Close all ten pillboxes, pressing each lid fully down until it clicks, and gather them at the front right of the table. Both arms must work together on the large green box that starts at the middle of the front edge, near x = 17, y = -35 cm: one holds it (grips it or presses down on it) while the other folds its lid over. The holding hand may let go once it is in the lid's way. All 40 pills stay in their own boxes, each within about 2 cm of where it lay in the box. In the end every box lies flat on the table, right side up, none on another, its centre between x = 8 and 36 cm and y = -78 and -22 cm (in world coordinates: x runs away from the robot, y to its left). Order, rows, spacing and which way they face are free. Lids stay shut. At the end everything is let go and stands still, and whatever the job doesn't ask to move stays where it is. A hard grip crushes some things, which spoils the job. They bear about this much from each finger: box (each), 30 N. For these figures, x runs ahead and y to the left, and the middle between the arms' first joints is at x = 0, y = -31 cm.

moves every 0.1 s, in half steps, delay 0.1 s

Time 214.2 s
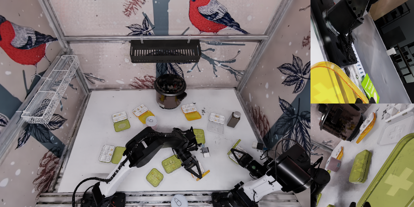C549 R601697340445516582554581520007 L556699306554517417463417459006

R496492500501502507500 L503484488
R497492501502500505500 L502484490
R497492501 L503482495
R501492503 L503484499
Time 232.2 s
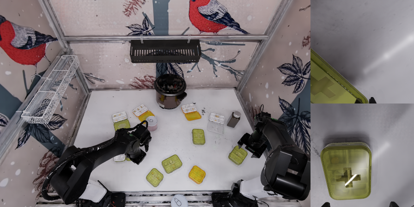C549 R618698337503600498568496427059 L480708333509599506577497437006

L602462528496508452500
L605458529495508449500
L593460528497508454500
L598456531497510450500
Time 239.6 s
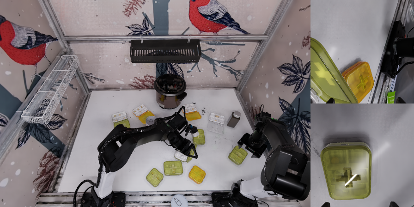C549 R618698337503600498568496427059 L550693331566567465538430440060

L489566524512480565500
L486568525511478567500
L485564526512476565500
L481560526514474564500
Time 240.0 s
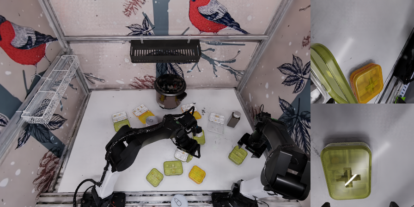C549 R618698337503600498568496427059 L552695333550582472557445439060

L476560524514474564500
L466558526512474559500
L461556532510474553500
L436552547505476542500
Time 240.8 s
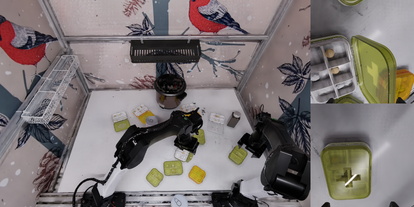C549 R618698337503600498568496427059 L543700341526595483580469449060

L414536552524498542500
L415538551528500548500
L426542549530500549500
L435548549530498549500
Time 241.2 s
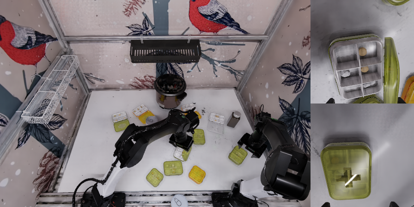C549 R618698337503600498568496427059 L535703345512599492583485447060

L453552540524498542500
L464558534520498538500
L478562523514498531500
L484562519512498526500
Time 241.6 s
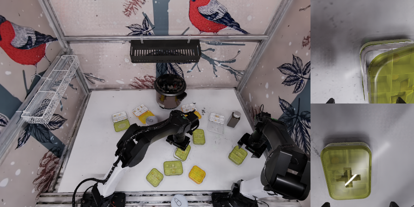C549 R618698337503600498568496427059 L531707348500600500584500446060

L486554516510498522500
L484554515509496519500
L482550514507496519500
L481548513507496519500
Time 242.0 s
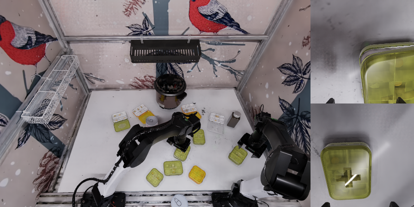C549 R618698337503600498568496427059 L532708348498600502584503446060

L476514504503496517500
L472482498502496514500
L505450489500496509500
L536420479496498503500
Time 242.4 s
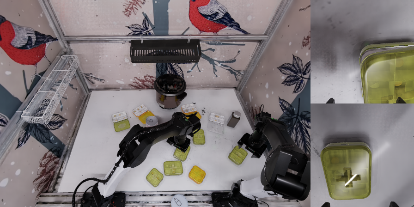C549 R618698337503600498568496427059 L531706348497600501584503446060

L538434485
L510484487496496509500
L472540489491494524500
L466552497493494525500
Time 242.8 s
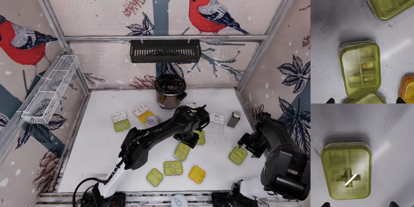C549 R618698337503600498568496427059 L540692345505600503583497444060

L476546504497494521500
L481538509499494517500
L483534508500496515500
L488520507502496510500
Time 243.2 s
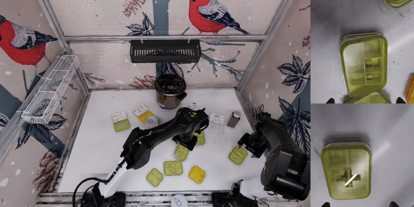C549 R618698337503600498568496427059 L537698344498600499584501446060

L494502508
L498492508
L499492506
L500492504
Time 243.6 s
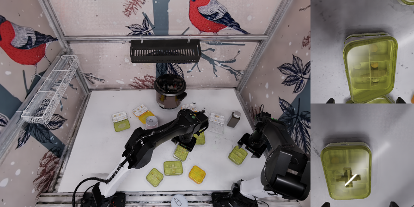C549 R618698337503600498568496427059 L536699345495600500584504447060

L501492503
L502492501
L502492501
L502492501
L502492501
L504492502
L502494501
L502494501
L502494501
L478506514502496501500
L454518527505490504500
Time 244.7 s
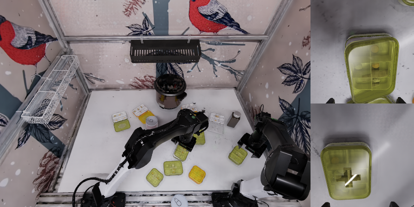C549 R618698337503600498568496427059 L536699345495600501585504447060

L433532539505484509500
L449548534506488507500
L474562523505494503500
L493566510505500503500
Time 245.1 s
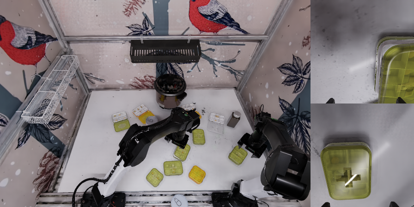C549 R618698337503600498568496427059 L526705351491600501588508454060

L503560504505502503500
L505556503
L503558499
L500550496
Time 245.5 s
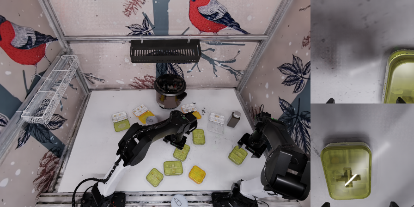C549 R618698337503600498568496427059 L526710352492600504588509454060

L499542493
L498508490496502503500
L501476489494502499500
L474476503492502494500
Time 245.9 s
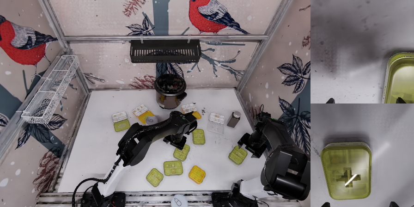C549 R618698337503600498568496427059 L526710352492600504588509454060

L451478519489502486500
L448488517489502486500
L460522514489504486500
L486554502488508483500
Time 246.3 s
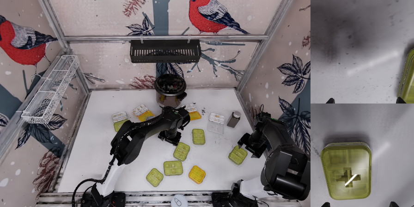C549 R618698337503600498568496427059 L517705357497600501591503458060

L513560482489512486500
L533544476492510489500
L554524474497508492500
L561520469496506494500
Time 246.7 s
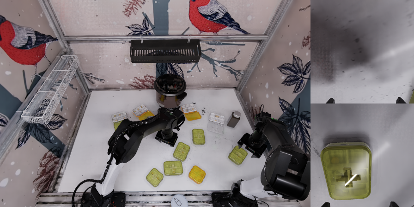C549 R618698337503600498568496427059 L518711356502600499589498455060

L563522465495506496500
L555528464494502499500
L532534473492500503500
L516534479491500505500
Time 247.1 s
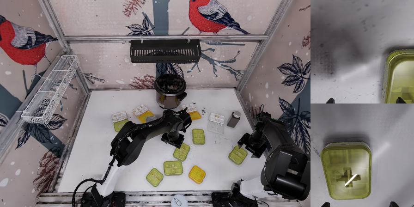C549 R618698337503600498568496427059 L527709352505600501588495453060

L504500486494500508500
L498468490495500511500
L518460480496500514500
L531472466495502515500
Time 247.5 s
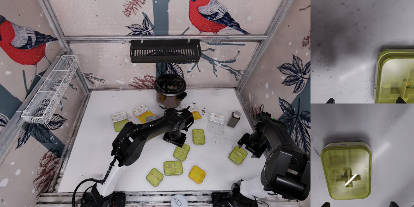C549 R618698337503600498568496427059 L529702353507600502589495454060

L535496454493502519500
L524520449492502523500
L510530460490500522500
L505530469493498519500
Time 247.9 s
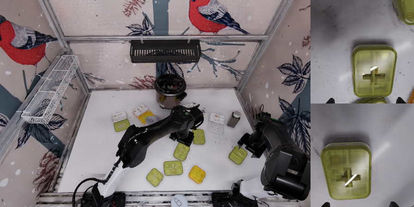C549 R618698337503600498568496427059 L536696348504600502588498452060

L507526477495498515500
L510528478495500515500
L511530476493500514500
L510534478493500514500
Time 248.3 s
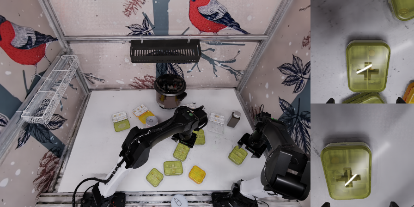C549 R618698337503600498568496427059 L539694347503600503589499453060

L508534477495500515500
L508532477496502514500
L507534481496502514500
L501536483494502513500
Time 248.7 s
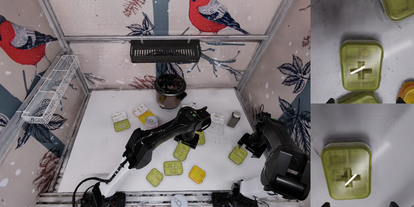C549 R618698337503600498568496427059 L541694345501600503589500454060

L497538488495500511500
L496538489495500511500
L496538489495502511500
L496538489495502511500
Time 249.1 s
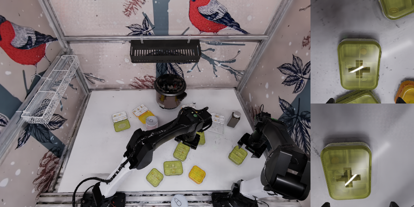C549 R618698337503600498568496427059 L541694345501600503589501454060

L496536489495502511500
L498526490497502507500
L496512494
hold
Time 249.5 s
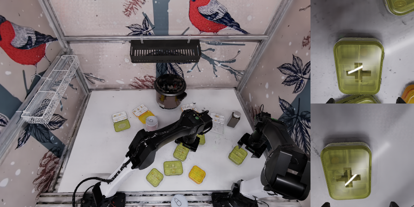C549 R618698337503600498568496427059 L541699344496600500588503453060

hold
L501494503
L501492503
L501492503
L502494501
L501494503
L501494503
L504492502
L501492503
R497500501502492501500 L490490507501504498500
R494500504502484501500 L480490510503508499500
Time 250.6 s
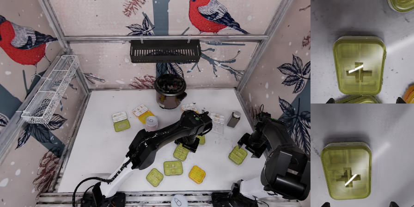C549 R618698337503600498568496427059 L540700343495600500588504453060

R490500507504468502495 L460486514503516499494
R485502508505458503495 L450482523505522498494
R483502512506450501492 L443478533507526494493
R482504514506446501495 L444478535510530493500
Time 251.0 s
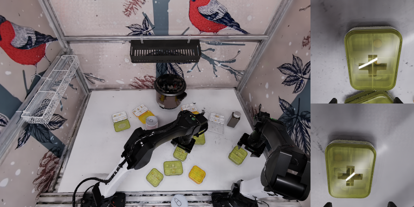C549 R617698337503600499579497439053 L532699344493600500585506447053

R482504516506444501494 L446482535509532495494
R483504517508444502500 L449484534509534495500
R485504517509442500493 L449488534506534496494
R485504517509442500495 L445490532506534496500
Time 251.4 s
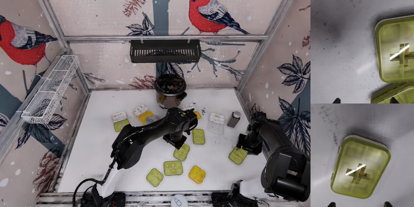C549 R614699339503600501592498461045 L522698348494600503578506437046

R486502520509442500494 L445488532506534496494
R485502522509442500500 L446488530508534497495
R487504523509442500493 L448488531508534497494
R486504525509442500495 L446490530507536499500
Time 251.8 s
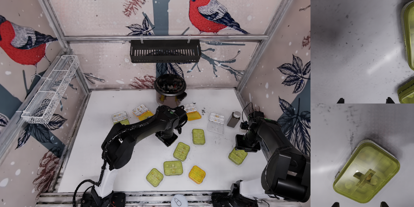C549 R613699341503600504599498487038 L511697351494600505569508428038

R486504525509442500494 L445492532507536499494
R485504526507442499500 L444494531507536499495
R486506529508442497493 L444494529507534499494
R488506530508442497495 L446494530507534499500
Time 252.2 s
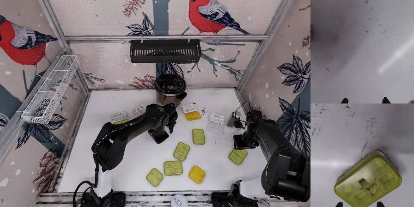C549 R611699344503600507599496514030 L501696355495600508559509420030

R489508532508442497494 L448496531507536499494
R490510535505442498500 L446498530507536499495
R488510539505442498500 L444498529506536501500
R489508541508442497500 L446498530506536501500
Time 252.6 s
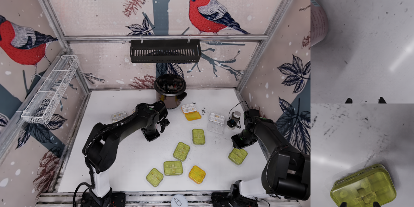C549 R610700346503600509592494539025 L491697359495599510548511413024

R491500549511442496500 L446498530506536501500
R491498553511442496500 L446500530506536501500
R491498558511442496500 L444502529506536501500
R492500556511442496500 L446502530508536502500
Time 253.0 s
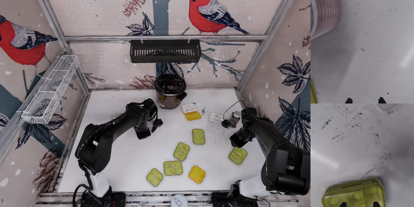C549 R609701351503599512578491562025 L481697362495599512536513408024

R492500556511442496500 L447504528508536502500
R491500558509442495500 L449504529508536502500
R490500559510442493500 L446504530508536502500
R489500561510442493500 L445506532508536502500
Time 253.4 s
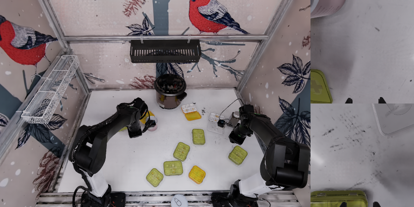C549 R608701358502599515558487580025 L471699366495599515524516404024

R492500560510442493500 L447506533506538501500
R492500560510442493500 L448506531506538501500
R491502562510442493500 L448506531508538502500
R488502563510442493500 L450508527506538501500
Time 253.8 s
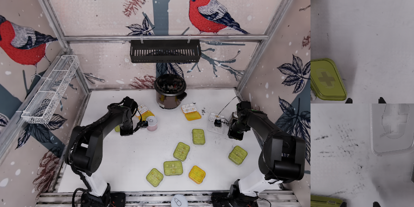C549 R608702364502598518535483592025 L460700370494598518511518402024

R488502563509442491500 L451508530507538499500
R489502561509444491500 L457508531507536499500
R491502549507456494500 L474506523506530496500
R493502543506462496500 L482506520504528495500
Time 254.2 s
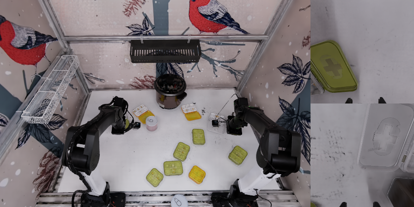C549 R607702372502598521510479597025 L450702373493598521498521402024

R493504539506466496500 L487506518504526495500
R490504540506468496500 L483508517504524497500
R490504535505472498500 L487510514502520496500
R492502532504478500500 L495510511500518496500
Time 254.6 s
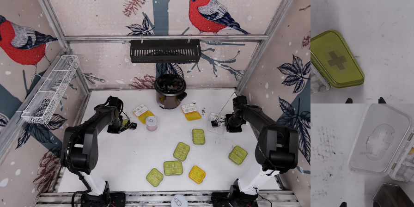C549 R607702375502597522496478597025 L446702375493597523490522403024

R494502528504482500500 L498512510501516494500
R494502528504482500500 L498512510501514494500
R492504527503482499500 L495514511501514494500
R491504529503482499500 L493514510500514496500
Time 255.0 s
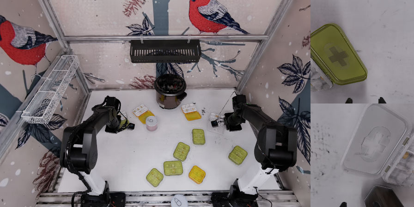C549 R607702378502597523488477597025 L444702376494597525485523404024

R490504526503484499500 L497516507498512495500
R493504519502488501500 L502516505498510495500
R495504515504492502500 L507516503497508492500
R496506514503494504500 L510516502497508492500
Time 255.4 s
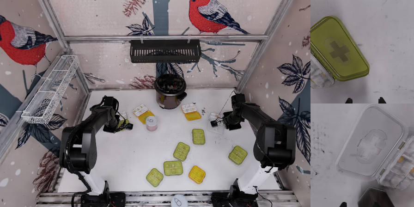C549 R606702379502597524483477596025 L442701377494596526482524405024

R496506514 L510516502497506492500
R496506514 L510516502496506494500
R498504510 L508516502496504494500
R498502508 L504514500495502496500
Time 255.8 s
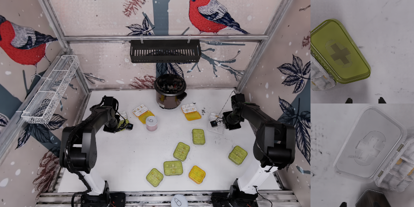C549 R606703380501597524481477595025 L443703377496597525481524405024

R499498506 L503506499
R500498504
hold
hold
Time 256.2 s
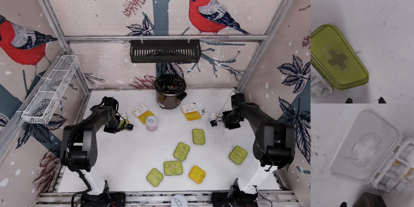C549 R605702381500597525481475595025 L443704377498597524481523405024

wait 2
R493520477499502497500 L496516505
R489534462 L494532508
R487542448 L491542509
R486528454504504497500 L490544507
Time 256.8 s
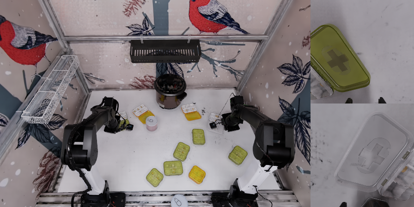C549 R604709376499598521480479596025 L443707377498597523481522404024

R493504477511506496500 L492530507
R500502496511506496500 L496520509
R504508502509506495500 L498518508
R504514502506506496500 L498518504
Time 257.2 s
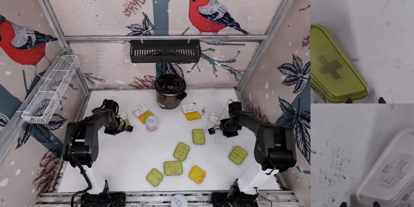C549 R603711374499597525481476595025 L442711378497597524481523404024

R503520495502506496500 L498520499
R503522495 L498518499
R502526492 L498518499
R501530489 L499518502
